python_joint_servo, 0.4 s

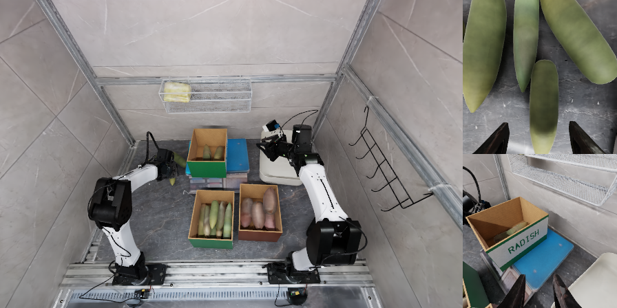R joints 0 86 78 -22 -42 -22, 425 -193 324, 64 67 -37, 72 -69 0, 30. L joints -9 111 72 -24 -12 -21, 457 268 58, 47 13 -87, 26 -97 0, 64. Camera -109 -72 913, 63 1 -78, -1 -100 -2
right.servo_j([0.001, 1.496, 1.361, -0.387, -0.729, -0.377])
right.gripper.move(0.030)
left.servo_j([-0.152, 1.944, 1.261, -0.417, -0.207, -0.362])
left.gripper.move(0.064)

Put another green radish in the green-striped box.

left.servo_j([-0.131, 2.071, 1.270, -0.265, -0.181, -0.317])
left.gripper.move(0.065)
